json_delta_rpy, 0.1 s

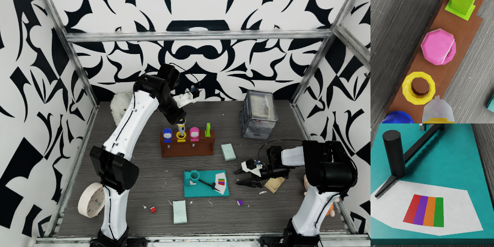R 259 -163 40, -2 91 -42, 100 2 0, 45. L 401 82 272, 25 -35 -90, -87 -49 -5, 32. Camera -124 68 889, 63 -1 -78, -1 -100 0

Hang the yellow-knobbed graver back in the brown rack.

{"right": {"grip": 0.51}, "left": {"position": {"x": 3.0, "y": -1.7, "z": -4.7}, "rotation": {"roll": 0.2, "pitch": 0.4, "yaw": -0.3}, "grip": 0.00}}
